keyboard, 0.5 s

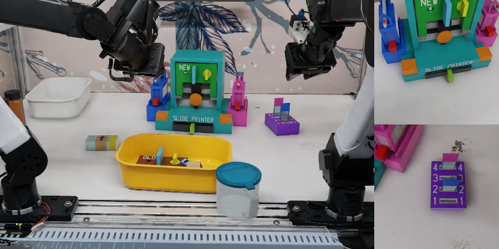R 264 276 1002, -12 74 66, 98 0 19, 43. L -74 248 947, 31 52 80, 93 -1 -36, 33. Camera 467, 0 37 93, 100 0 0

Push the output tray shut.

R> x1 L> w1
